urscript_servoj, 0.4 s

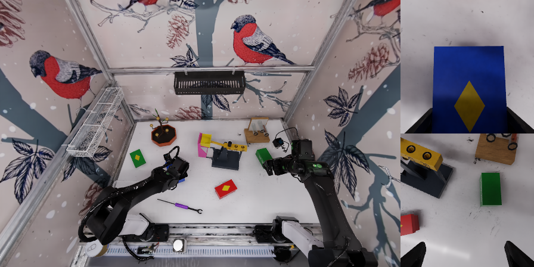R joints -4 58 60 -59 -11 -17, 257 -292 216, 55 15 -82, 26 -96 0, 89. L joints -34 78 38 -23 -24 -51, 283 195 71, 58 12 -81, 35 -93 12, 76. Camera -121 34 899, 64 2 -77, 1 -100 -2
servoj([-0.0766, 1.0141, 1.0487, -1.0333, -0.1860, -0.2938]) # right
rq_move(2) # right
servoj([-0.5998, 1.3653, 0.6616, -0.4019, -0.4182, -0.8953]) # left
rq_move(39) # left

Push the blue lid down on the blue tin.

rq_move(0) # right
servoj([-0.5917, 1.3991, 0.6895, -0.3916, -0.4167, -0.8866]) # left
rq_move(68) # left
